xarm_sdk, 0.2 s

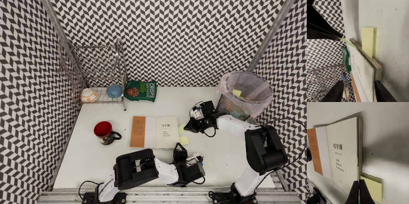R 351 -114 67, 21 60 -77, 0 -79 -62, 0. L 240 -59 50, 95 -1 -32, -32 3 -95, 45. Camera -115 69 877, 63 1 -77, 0 -100 -1
right.set_servo_cartesian([351.4, -113.6, 67.2, -141.3, -9.6, -7.3])
right.set_gripper_position(3)
left.set_servo_cartesian([240.3, -58.6, 49.7, -108.7, 1.1, -91.1])
left.set_gripper_position(424)

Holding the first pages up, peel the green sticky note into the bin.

right.set_servo_cartesian([355.9, -110.7, 74.2, -139.7, -10.9, -7.2])
right.set_gripper_position(0)
left.set_gripper_position(428)
